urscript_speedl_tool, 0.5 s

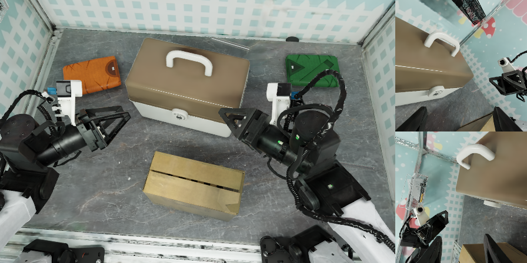R 71 529 260, -74 25 62, 40 91 10, 43. L -167 547 274, 83 8 55, 43 -70 -56, 76. Camera 807, 1 92 39, 100 -1 0

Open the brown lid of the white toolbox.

speedl(in_tool([-0.013, 0.011, 0.170, -0.26, 0.82, 0.85]), a=5) # right
rq_move(131) # right
speedl(in_tool([0.020, -0.106, 0.041, 0.18, 0.46, -1.09]), a=5) # left
rq_move(9) # left
